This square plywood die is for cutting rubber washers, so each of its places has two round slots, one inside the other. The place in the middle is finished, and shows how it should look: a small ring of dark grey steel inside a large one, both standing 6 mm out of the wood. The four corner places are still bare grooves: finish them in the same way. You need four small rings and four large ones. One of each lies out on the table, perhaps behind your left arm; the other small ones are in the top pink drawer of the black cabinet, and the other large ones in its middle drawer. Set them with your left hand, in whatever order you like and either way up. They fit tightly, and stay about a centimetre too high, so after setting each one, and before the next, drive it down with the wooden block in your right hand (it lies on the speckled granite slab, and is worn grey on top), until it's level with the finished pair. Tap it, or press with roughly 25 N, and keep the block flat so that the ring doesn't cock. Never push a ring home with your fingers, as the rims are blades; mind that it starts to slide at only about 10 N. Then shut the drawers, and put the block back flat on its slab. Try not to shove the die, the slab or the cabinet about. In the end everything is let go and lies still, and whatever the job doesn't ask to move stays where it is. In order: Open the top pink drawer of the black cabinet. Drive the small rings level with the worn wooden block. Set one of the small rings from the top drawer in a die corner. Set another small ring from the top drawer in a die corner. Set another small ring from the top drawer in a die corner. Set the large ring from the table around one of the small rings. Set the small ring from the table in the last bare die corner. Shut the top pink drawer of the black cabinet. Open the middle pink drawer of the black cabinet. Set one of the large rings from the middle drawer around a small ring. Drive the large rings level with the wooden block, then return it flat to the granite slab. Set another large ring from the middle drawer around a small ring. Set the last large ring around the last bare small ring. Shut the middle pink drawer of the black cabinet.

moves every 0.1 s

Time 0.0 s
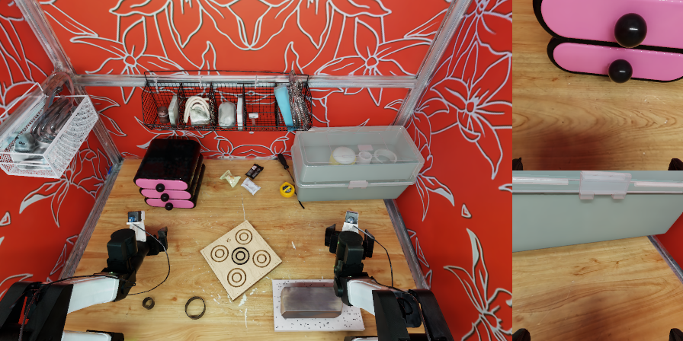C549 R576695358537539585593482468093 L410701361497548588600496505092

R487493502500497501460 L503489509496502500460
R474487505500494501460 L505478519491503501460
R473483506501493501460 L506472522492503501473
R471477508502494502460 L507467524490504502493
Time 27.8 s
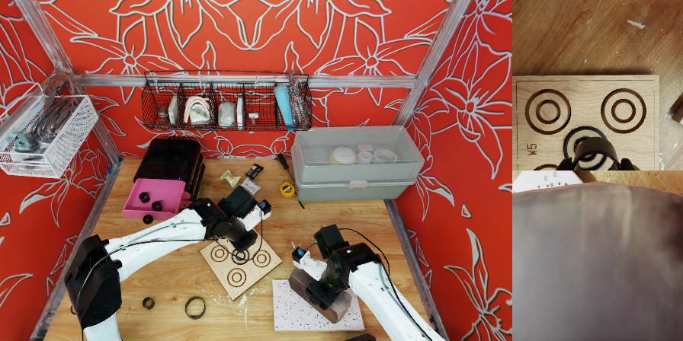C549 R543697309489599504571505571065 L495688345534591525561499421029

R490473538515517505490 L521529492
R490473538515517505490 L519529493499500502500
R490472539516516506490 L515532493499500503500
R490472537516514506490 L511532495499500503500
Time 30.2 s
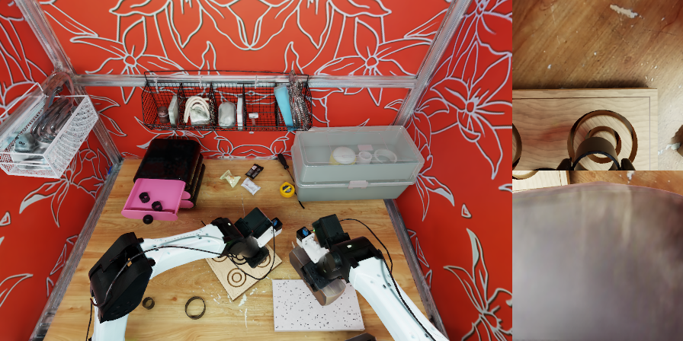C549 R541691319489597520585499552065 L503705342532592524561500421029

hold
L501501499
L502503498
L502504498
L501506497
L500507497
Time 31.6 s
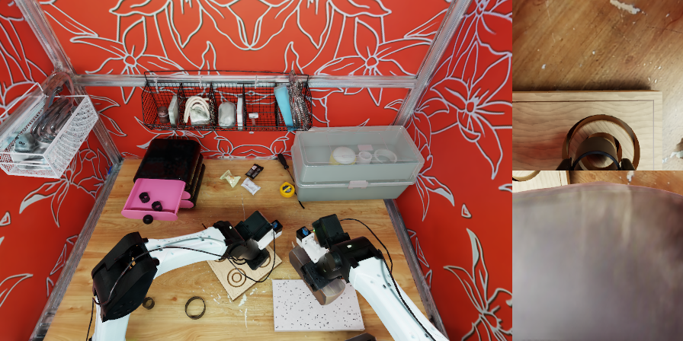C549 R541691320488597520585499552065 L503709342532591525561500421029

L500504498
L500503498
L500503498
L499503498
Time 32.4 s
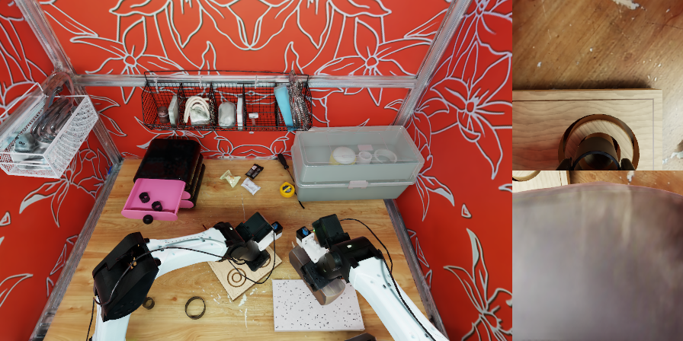C549 R541691320488597520585499552065 L503710341532591524561500421029

hold
hold
L500500500
L501500499
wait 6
L500503500
L500504499499500501500
L499506499
L499506499
L500503499
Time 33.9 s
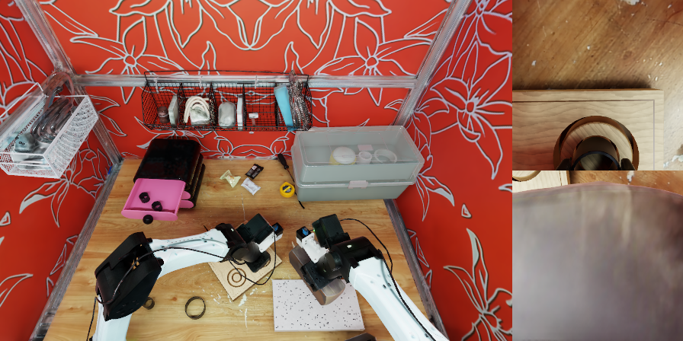C549 R541691320488597520585499552065 L503711341532592524561500421029

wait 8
L497506498499500502500
L495510497498500503500
L495510497498500503500
L495510497498500503500
L495510497498500503516
L495510497498500503517
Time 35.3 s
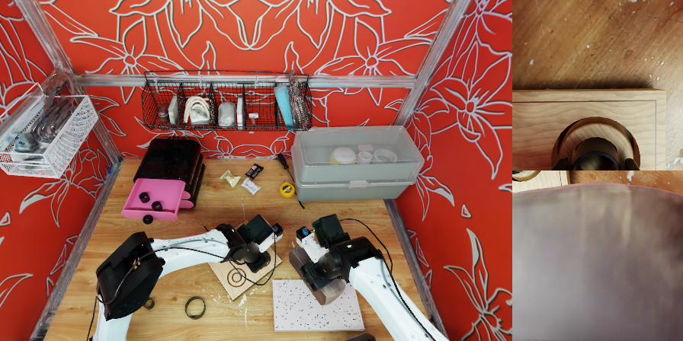C549 R541691320488597520585499552065 L503712341531592524561500421039

L495507498498500502511
L496503499
L496503499
L497503498
L499488500500500500500
L502474502501500498500
L502473502
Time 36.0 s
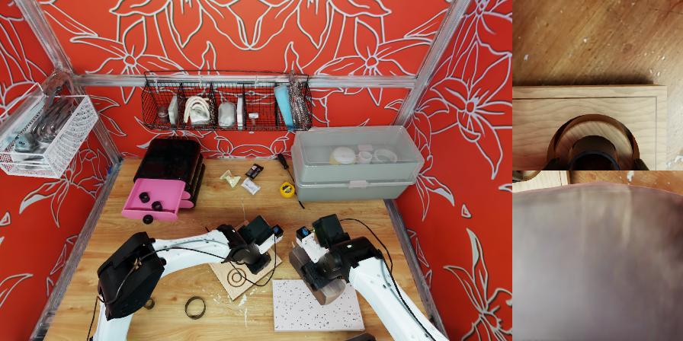C549 R541691320488597520585499552065 L503713340529593522561500420045

L501459503
L503444506503500496500
L505438508504500495500
L496434514506495493500
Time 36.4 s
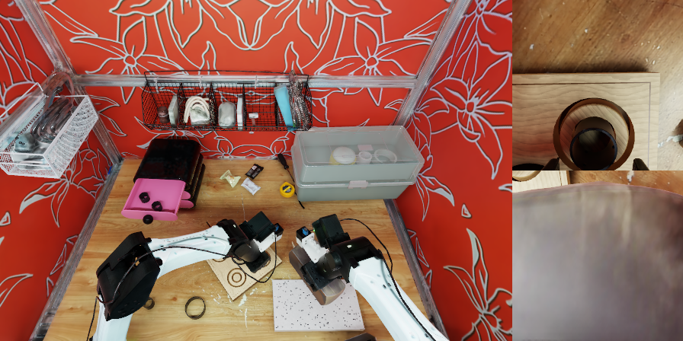C549 R541691320488597520585499552065 L501708339526595520561500421045

L483434517506489493500
L478441518505487494500
R493499503500499500490 L473444521506484494500
R487498507500498500490 L472446521506484494500
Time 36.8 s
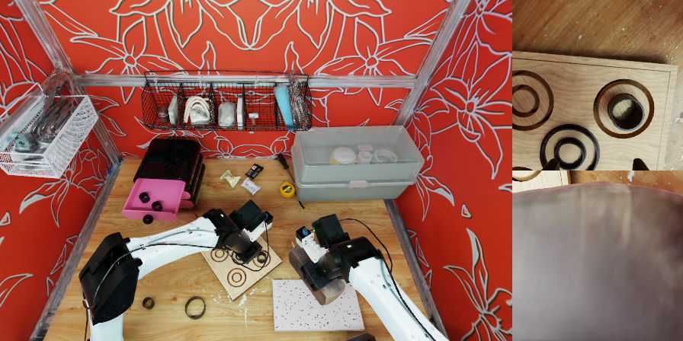C549 R540691319488597520585499553065 L493699343523595523570500428045

R481497511500497500490 L469445522506482494500
R483496512 L475450519507486494500
R478493518502498500490 L474451518507486495500
R473491522503498500490 L473450519507485495500
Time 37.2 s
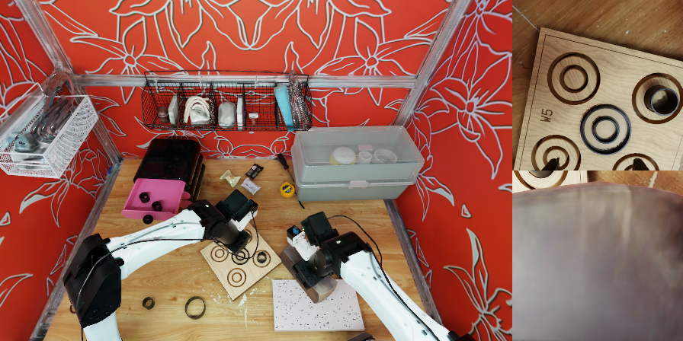C549 R534691321487597518582500557065 L484693347519595526579501439045

R467491525503497500490 L468447521507483495500
R474493522503498500490 L475449519508486494500
R475493522503499499490 L474448519508486494500
R474492522502498499490 L472448518508485494500
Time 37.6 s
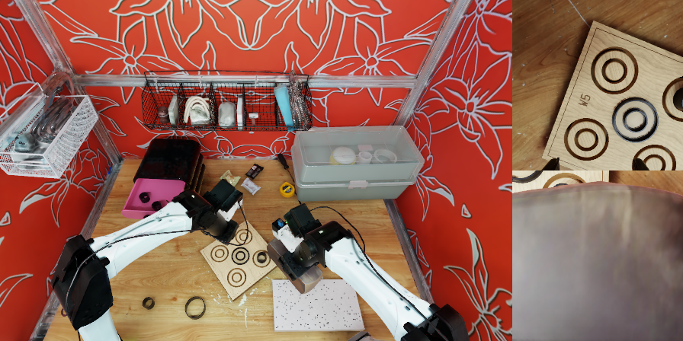C549 R525689327485597519579500562065 L475687351514595529587502451045

R469492523502497498490 L466446521508483495500
R476493519502498499490 L472451517508486495500
R476493519503498499490 L471451516509485495500
R474493520502498498490 L469453516508484496500
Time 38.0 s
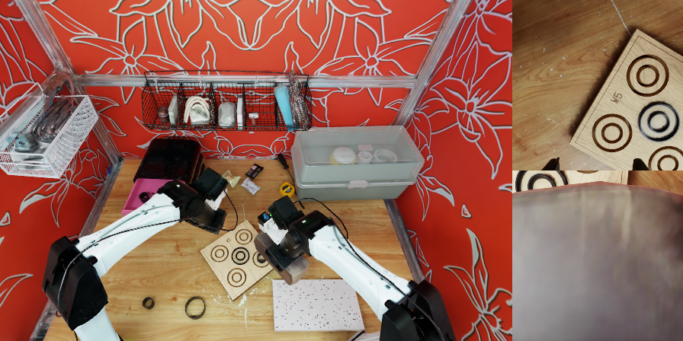C549 R516688332484597518576500565065 L465681356510595531594502465045

R468492522502497498490 L463452519509482496500
R470494520502497499490 L458452522509481496500
R477495516503498499490 L456455520509480497500
R484497513502499499490 L458457518509481497500
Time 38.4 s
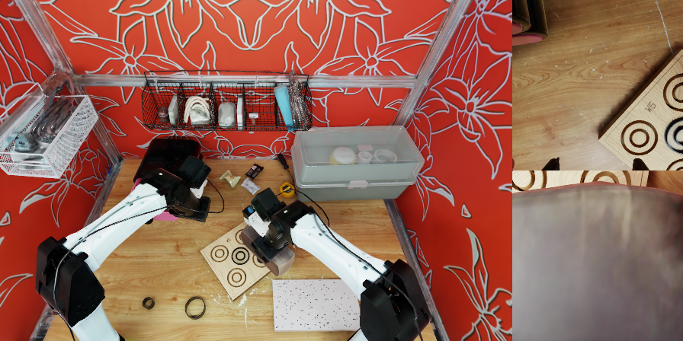C549 R507687337483597518572500569065 L452677362503595532599503483045

R490502510 L458459518509481497500
R493506509 L457462518509481497500
R496508507 L459463518509481498500
R497505506 L458467518509481498500
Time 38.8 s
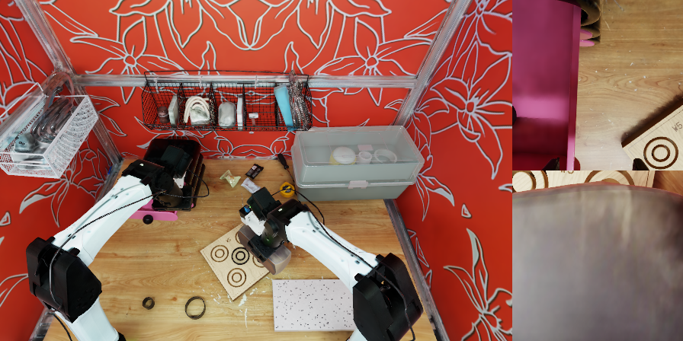C549 R505689339483597518572500570065 L439673367497594534600503503045

R497504505 L458470519509481499500
R498503504 L459475519508481499500
R500504503 L458478520507481500500
R500504503 L458480521507480500500
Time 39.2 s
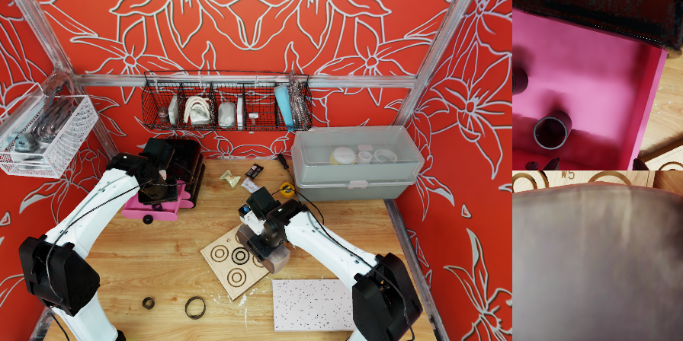C549 R504689339482597518572500570065 L426671371490594534598502522045

R500504503 L459481520506481500500
R500504503 L457480519507480500500
R501502502 L457479519507480501500
L462480516507482501500
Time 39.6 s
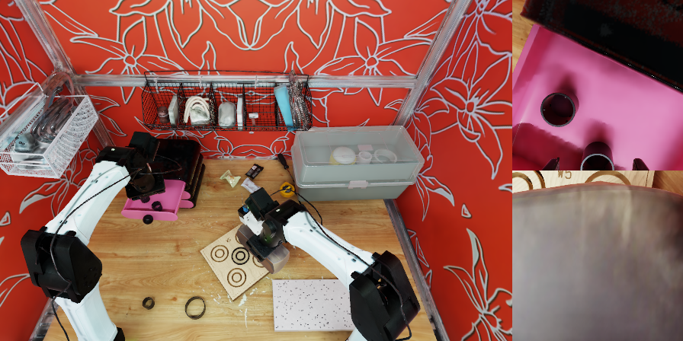C549 R504690340484597519572499569065 L414671377483593531591503540045

L470483514506484501500
L476487510506487501500
L481492509506491501500
L484495508506494501500
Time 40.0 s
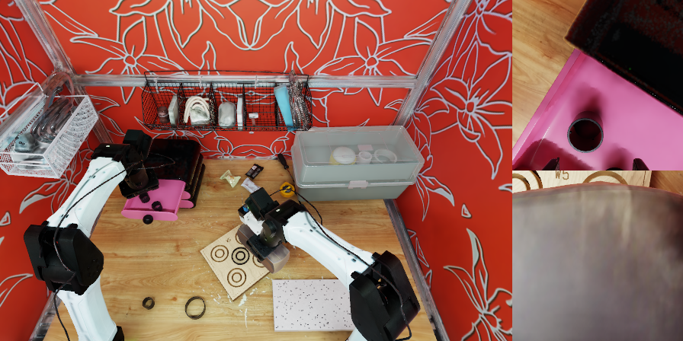C549 R504690340484597519572498569065 L407673379480594529586503550045

L487496508507496502500
L491494508507497502500
L493492509508498501500
L494489509508498501500
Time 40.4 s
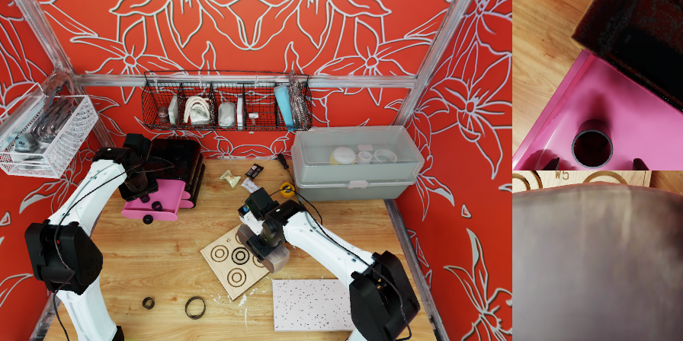C549 R504690340484597519572498569065 L406677379479594527586504551045

L494491508508498501500
L494490508508498501500
L494490508508498501500
L494487508509498501500
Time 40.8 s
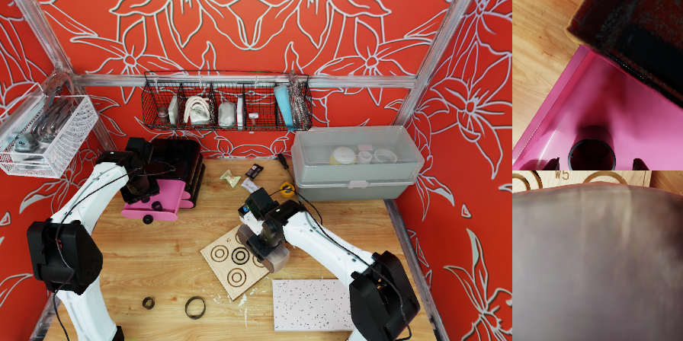C549 R504690340484597519572498569065 L406681379479594527586505551045

L494484508509498501500
L494481508509498501500
L494478509509498501500
L494478508509498501500
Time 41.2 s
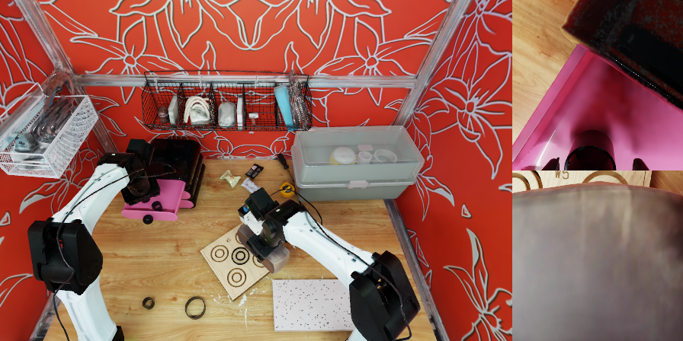C549 R505690340484597519572498569065 L406682379479594527586505551045

L494478507509498501500
L494478507509498501500
L495479506508499501500
L497480504507499501500
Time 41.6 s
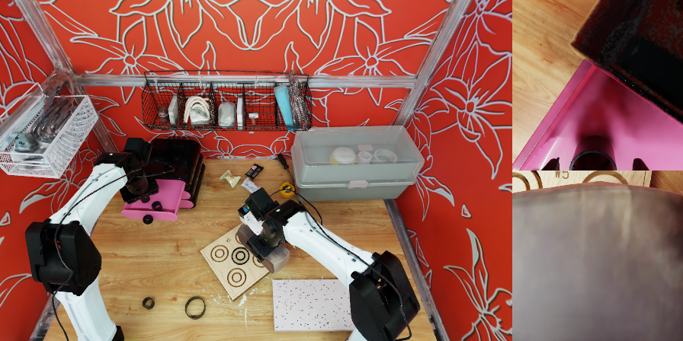C549 R505690340484597519572498569065 L405679380478593531585503553045

L499485502505500501500
L500491502
L500497502
hold
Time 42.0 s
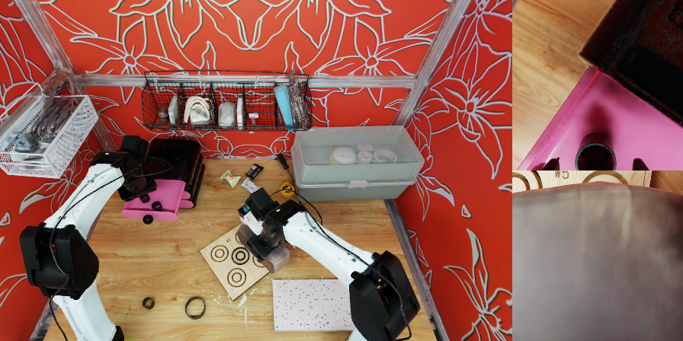C549 R505690340484597519572498569065 L404676380477591534585501553045

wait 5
L501502500
L501502500
L500506499
L500510497
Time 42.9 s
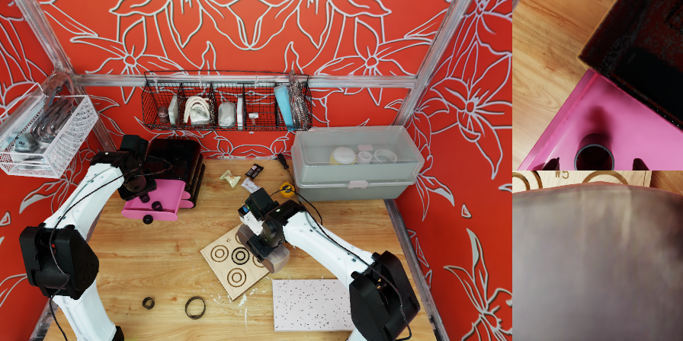C549 R505690340484597519572498569065 L404676381477591535585501553045

L500513496
L500514494
L500511495
L500508497
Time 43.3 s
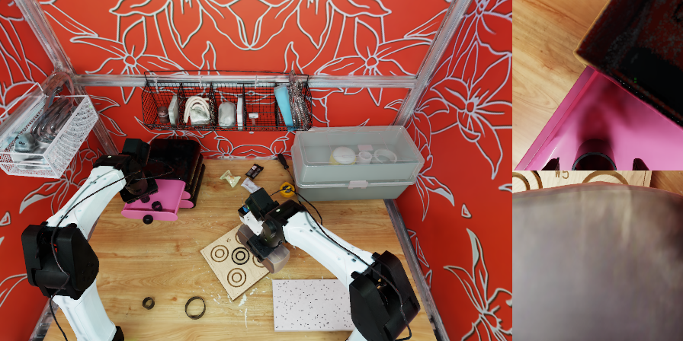C549 R505690340484597519572498569065 L404680381477591534585501553045

L500509496
L500508496
L500506495
L500503496
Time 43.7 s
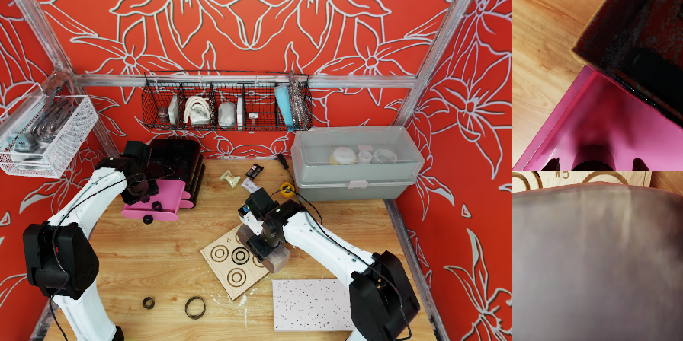C549 R505690340484597519572498569065 L404682381477591534585501553045

L500502495
L500501495
L500502494
L500502494
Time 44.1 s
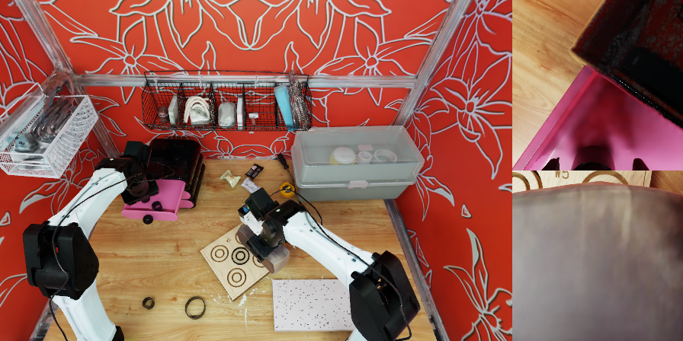C549 R505690340484597519572498569065 L404682381477591534585501553045

L500501495
L500499497
hold
hold
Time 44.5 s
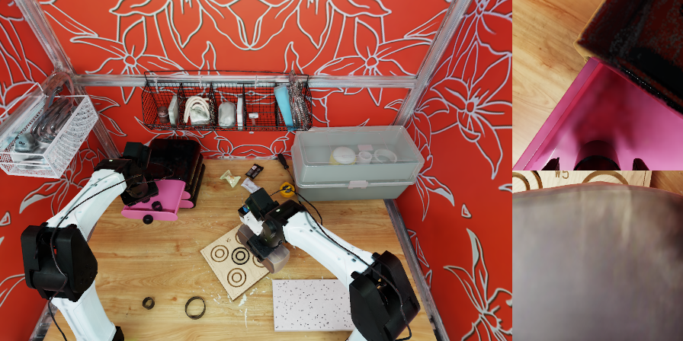C549 R505690340484597519572498569065 L404682380477591534585501553045

hold
hold
hold
R498514500 L500501500499500500471
R496529500 L500501500499500500471
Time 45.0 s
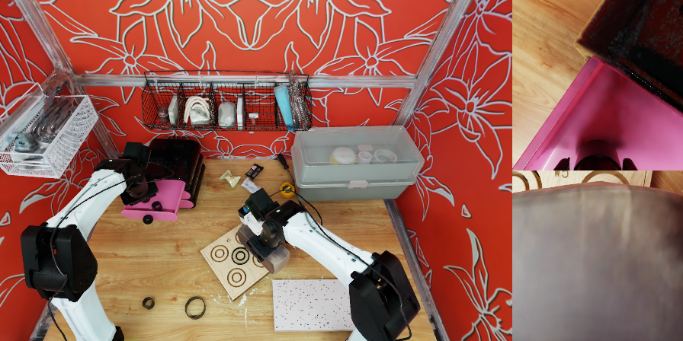C549 R505692340484597519572498569065 L404682380477591534585501553030

R494542501 L500501500499500500485
R492536503 L500501500499500500488
R496536500498500497490 L500501500499500500488
R501538496495500495490 L500501500499500500488
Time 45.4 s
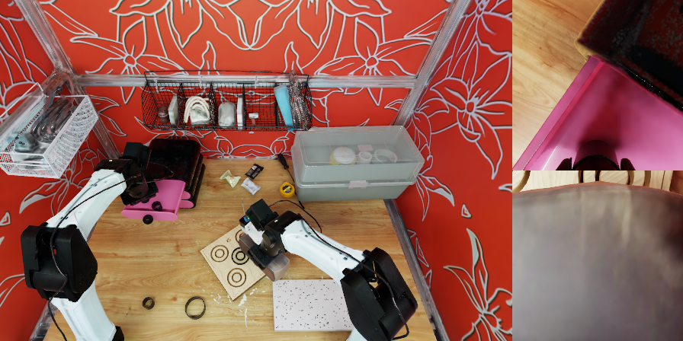C549 R505700338485597518572498570065 L404682380477591534585501553029

R508544489491500491490
R510544488491500491490
R513547484488500489490 L500488500500500500506
R516546480486500487490 L500475501
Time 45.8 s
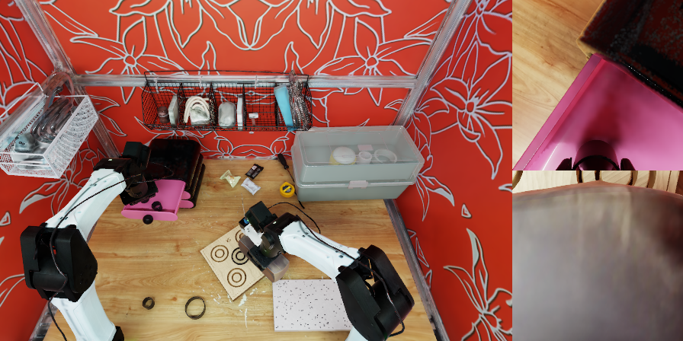C549 R505703338486597517572498570065 L404680379477591534585501553029

R517546479487500488490 L500463501
R517546478488500489490 L500459500
R518546477488500490490 L500469496496500500500
R510533487493500493490 L510479487494505500500
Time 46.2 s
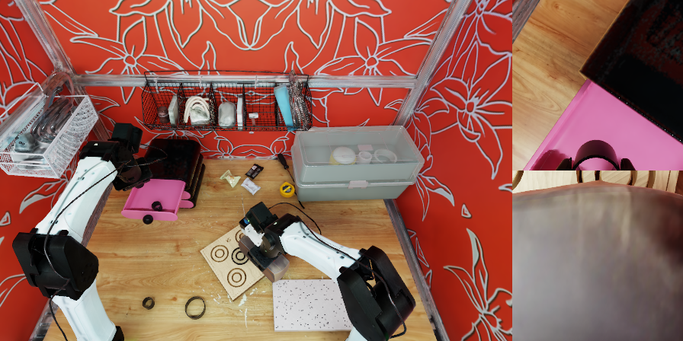C549 R505703338485597518572498570065 L404663382478589539585498553029

R502520496497500497490 L519485480493509500500
R498507502498500498490 L530495474493515500500
R493494507501500500490 L539495473496520500500
R492489509502500501490 L535494476499519499500
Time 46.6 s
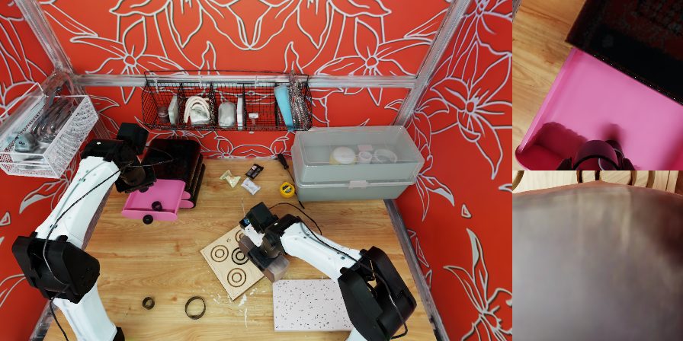C549 R505703338485597518572498570065 L412662375482592536591502541029

R493475509 L535494475500520499500
R494463508 L536496477501520499500
R495461507 L533499480501518499500
R510468498502502500490 L535499483502518498500
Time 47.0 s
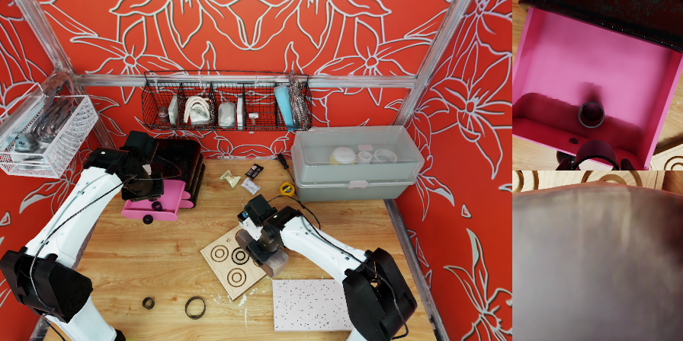C549 R504695339484597519572498570065 L422661367488592536597503523029

R525476489501505500490 L534499485503518498500
R538484481499507499490 L535500484503518498500
R533493484498506498490 L527499489503514497500
R535502484496506497490 L527499489503514497500
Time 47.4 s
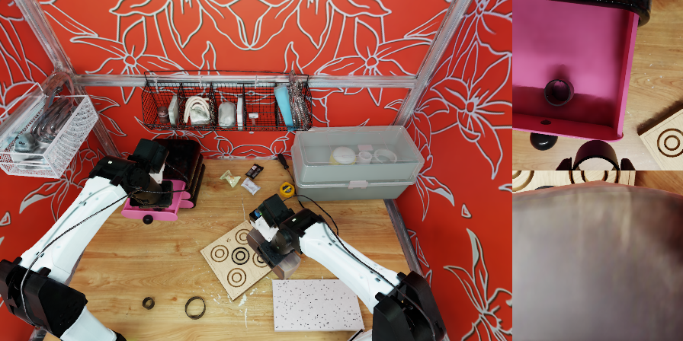C549 R513688334484596522575498566065 L430661361495593538600503506029

R533507485497506498490 L528502488503514497500
R537508482498506499490 L532505485503516498500
R531505486498505499490 L529503488503514497500
R529502487499504500490 L529504489503514497500
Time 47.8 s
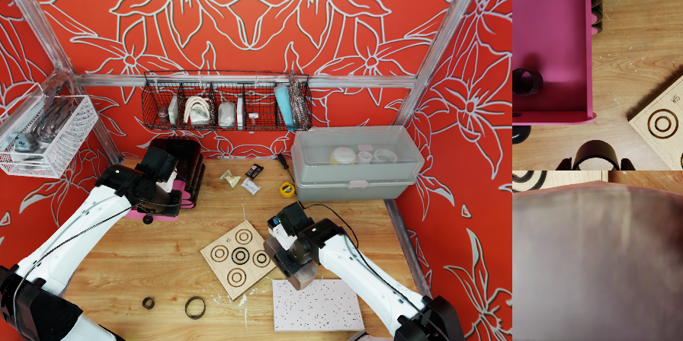C549 R525689328487597521580498560065 L438663356500593537600503492029

R529504487499504500490 L529506488503515497500
R534506484498505500490 L533510484503516497500
R529506486498504499490 L529507487503514497500
R524506487497502499490 L530509488503514496500
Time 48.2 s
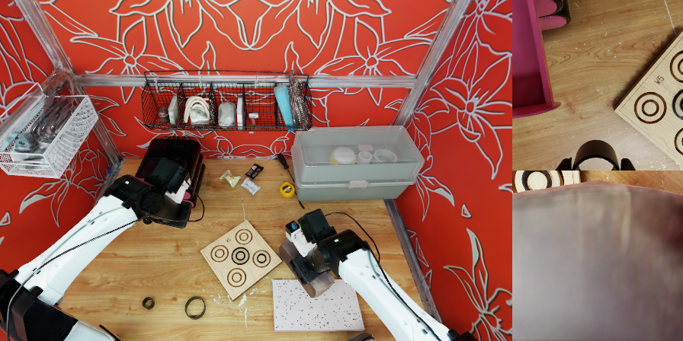C549 R535689323488597523584497554065 L445667351506593536597503478029

R520507488497501500490 L532513487503516496500
R520508489496501500490 L536518483503518497500
R514507492496500500490 L539521482503519496500
R506507495496499500490 L538522484504518496500
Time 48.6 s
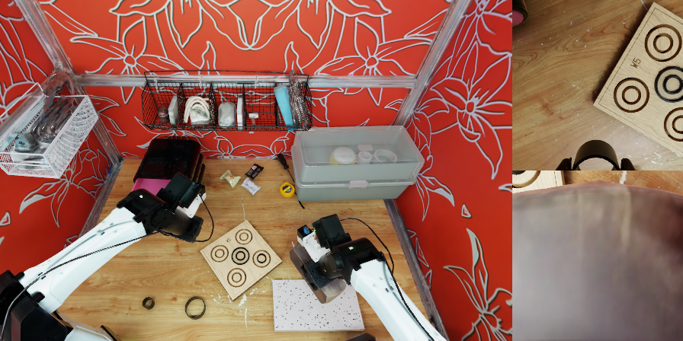C549 R542689320490597524586497551065 L454674344511593534592503461029

R498506498496497500490 L537523485504517495500
R496506500497498501490 L530515491504513495500
R496506500497498501490 L531515491504513494500
R497506500497498501490 L533517490504514494500
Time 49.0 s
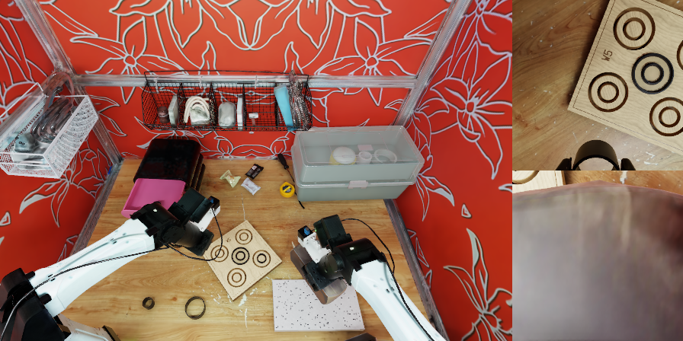C549 R542689320489597523586497552065 L462681340516593532586503449029

R497505500497499501490 L536524484503517495500
R497505500497499500490 L531518487502514495500
R498504501 L532519489502514495500
R499502501 L533522488502515496500
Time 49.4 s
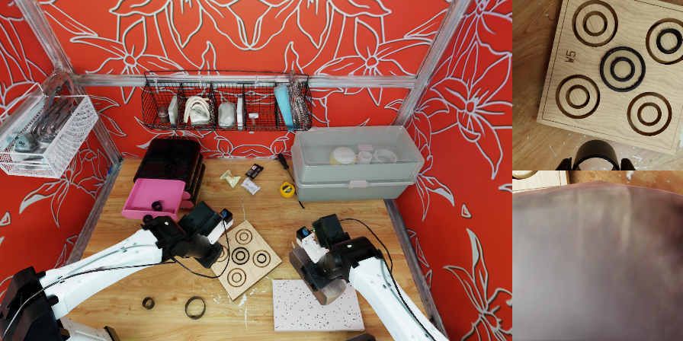C549 R541691319489597520585499552065 L470687335523592531577502437029

L537531483501517497500
L530527486500514497500
L528525489500514497500
L526522491501514496500
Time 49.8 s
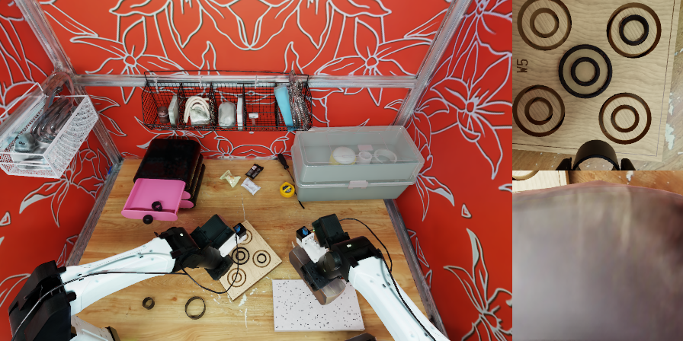C549 R541691320489597520585499552065 L477695330527593527568502426029

L522519492501512496500
L518522491500509497500
L515521494500505497500
L514521495500503497500
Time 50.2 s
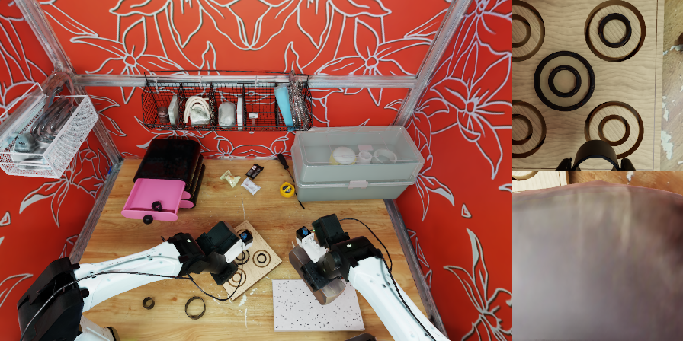C549 R541691320489597520585499553065 L481700328529592525562502422029

L511517495500502497500
L509515496500502497500
L508514497500501497500
L507515497
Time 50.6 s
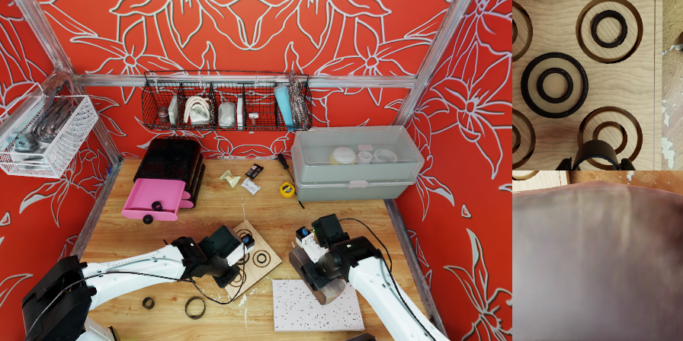C549 R541691320489597520585499553065 L482703328530592525561502421029

L506517497
L506516497
L506516497
L506513497
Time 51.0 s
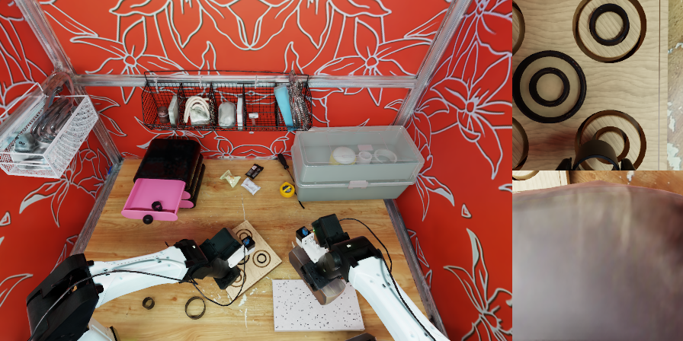C549 R541691320489597520585499553065 L482706328530592525561502421029

L506511496
L505508496
L505507496
L504508495
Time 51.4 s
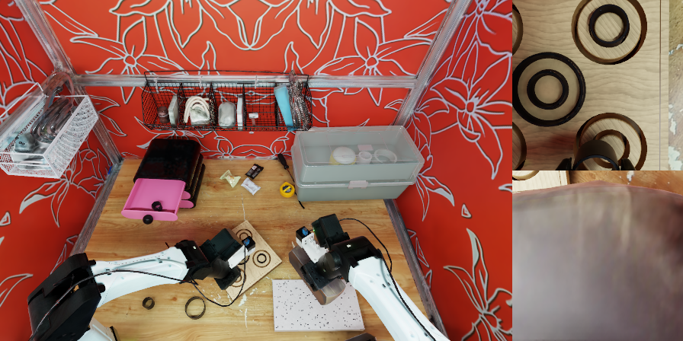C549 R541691320489597520585499553065 L482707328530592526561502421029

L504508495
L503507496
L503503498
L503500499
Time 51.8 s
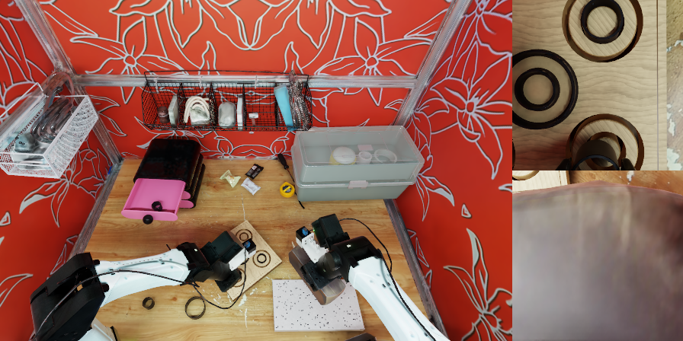C549 R541691320489597520585499553065 L483708327531592525560501420029

L502499500
hold
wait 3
L501501499
L502502498
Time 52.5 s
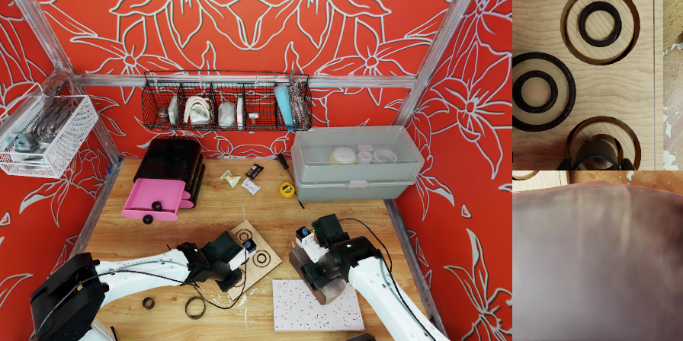C549 R541691320489597520585499553065 L483708327532592524561500420029

L502503498
L501503499
L500503501
L500504501
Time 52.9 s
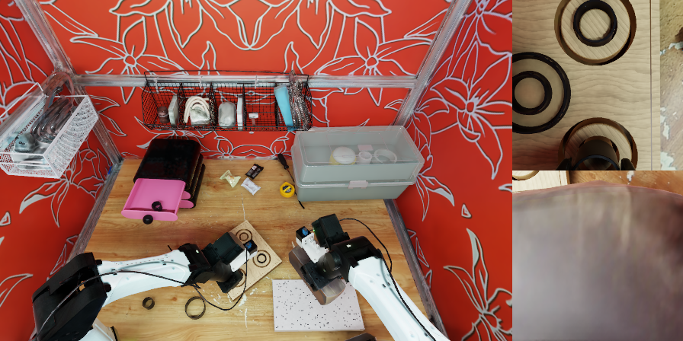C549 R541691320489597520585499553065 L484709327532592524560500420029

L499504501
L499503500
hold
hold
